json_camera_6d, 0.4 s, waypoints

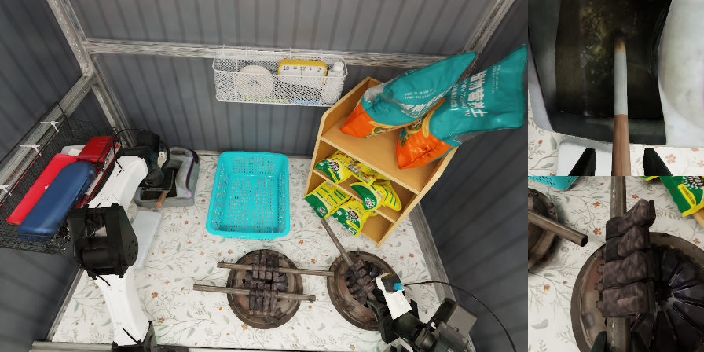R 287 328 703, -34 -12 93, 91 -28 30, 16. L -351 35 920, -15 34 93, 99 5 14, 35. Camera 871, 2 -62 -78
{"right": {"position": [0.287, 0.328, 0.703], "rotation": [-0.228, -0.952, -0.204, 0.912, -0.282, 0.297], "gripper": 0.016}, "left": {"position": [-0.351, 0.035, 0.920], "rotation": [0.000, -0.940, 0.342, 0.989, 0.050, 0.136], "gripper": 0.035}}

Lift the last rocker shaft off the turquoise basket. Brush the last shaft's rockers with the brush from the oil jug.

{"right": {"position": [0.294, 0.333, 0.714], "rotation": [-0.222, -0.953, -0.204, 0.915, -0.276, 0.294], "gripper": 0.000}, "left": {"position": [-0.351, 0.035, 0.920], "rotation": [0.002, -0.939, 0.343, 0.989, 0.052, 0.135], "gripper": 0.036}}
